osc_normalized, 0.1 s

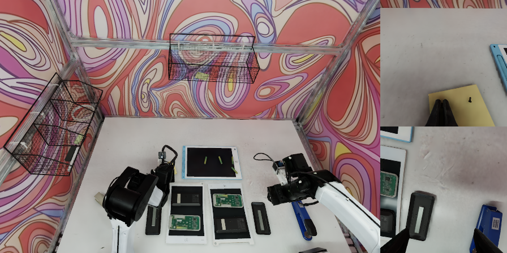R 238 -265 116, 23 4 -97, 17 -99 0, 80. L 433 200 18, 87 6 -48, 6 -100 -2, 2. Camera -87 114 894, 66 -4 -75, -3 -100 3

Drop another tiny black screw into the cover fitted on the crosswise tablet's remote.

[0.000, 0.000, 0.000, 0.000, 0.000, 0.000, -0.76, 0.014, -0.007, 0.076, -0.017, -0.045, 0.003, 1.00]
